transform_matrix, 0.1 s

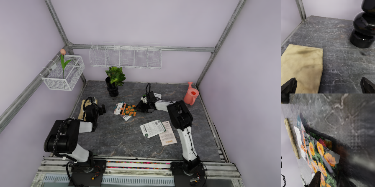R 419 33 21, 12 78 -62, -11 -61 -78, 26. L 392 342 89, 89 21 -40, 22 -98 -2, 92. Camera -127 2 867, 65 0 -76, 2 -100 2
right matrix: 0.987 -0.106 0.117 0.419 -0.158 -0.611 0.776 0.033 -0.011 -0.785 -0.620 0.021; gripper: 0.026
left matrix: 0.399 0.218 0.891 0.392 0.066 -0.976 0.209 0.342 0.914 -0.024 -0.404 0.089; gripper: 0.092

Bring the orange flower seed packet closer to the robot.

right matrix: 0.984 -0.119 0.130 0.420 -0.176 -0.616 0.768 0.028 -0.011 -0.779 -0.627 0.008; gripper: 0.015
